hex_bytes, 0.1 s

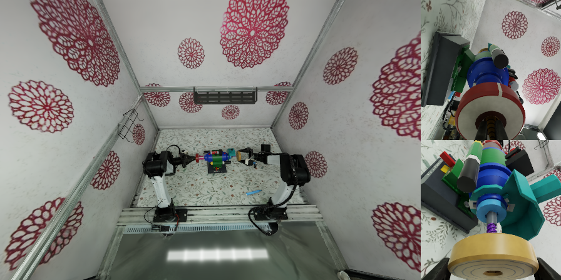R 221 771 499, -96 19 22, -4 -83 56, 75. L -123 773 479, 98 -1 19, -7 -94 34, 7. Camera 878, 0 76 65, 100 0 0

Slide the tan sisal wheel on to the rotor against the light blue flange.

7F780383B8097EB802A10800800800800800800FFF
